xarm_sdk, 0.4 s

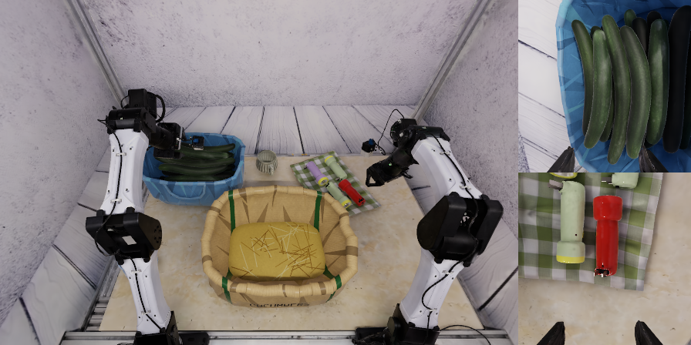R 437 -346 175, 23 11 -97, 42 -91 -1, 48. L 505 299 287, 55 -25 -80, -80 12 -59, 45. Camera -70 61 803, 66 -1 -75, -3 -100 -1
right.set_servo_cartesian([437.2, -345.5, 175.0, -179.6, -14.6, 25.0])
right.set_gripper_position(464)
left.set_servo_cartesian([505.4, 299.1, 287.3, -143.7, -7.7, -103.9])
left.set_gripper_position(429)

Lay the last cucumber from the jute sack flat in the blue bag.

right.set_servo_cartesian([437.3, -345.4, 175.1, -179.6, -14.6, 25.0])
right.set_gripper_position(462)
left.set_servo_cartesian([486.6, 299.8, 261.4, -151.1, -10.5, -102.0])
left.set_gripper_position(420)
